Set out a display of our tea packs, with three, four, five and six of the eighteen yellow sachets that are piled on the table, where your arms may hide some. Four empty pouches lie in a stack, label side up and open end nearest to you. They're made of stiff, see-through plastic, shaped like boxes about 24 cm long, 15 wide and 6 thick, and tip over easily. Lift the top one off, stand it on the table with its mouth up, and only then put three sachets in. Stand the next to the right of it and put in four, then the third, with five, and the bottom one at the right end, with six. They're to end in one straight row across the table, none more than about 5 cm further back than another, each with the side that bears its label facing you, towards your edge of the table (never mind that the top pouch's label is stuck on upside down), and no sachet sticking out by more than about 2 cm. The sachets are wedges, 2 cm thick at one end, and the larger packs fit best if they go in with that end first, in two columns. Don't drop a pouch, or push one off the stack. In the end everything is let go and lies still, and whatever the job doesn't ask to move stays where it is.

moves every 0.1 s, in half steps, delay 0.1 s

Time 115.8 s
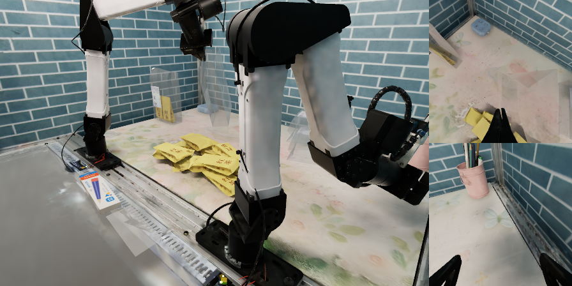C523 R607568376578537550549511414093 L491518480521571567598485485002

L447496540473452471499
L449500545478450474499
L453504550481448477499
L456510553485448481499
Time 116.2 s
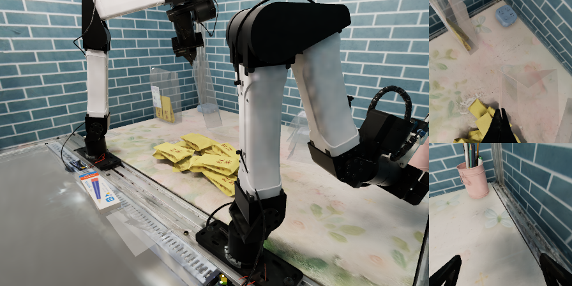C523 R607568376578537550549511414093 L479522488506580559597481516002

L459518555486448485499
L463526560489448488500
L464530561489448491499
L480516543496462490499
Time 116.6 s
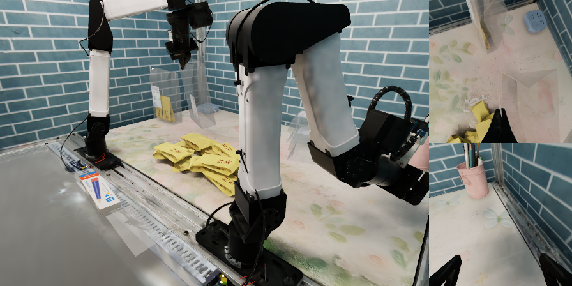C523 R607568376578537550549511414093 L470528496490585552589484543002

L480514540497464491499
L482512539500466492499
L483512538499470493499
L478514538499472496499
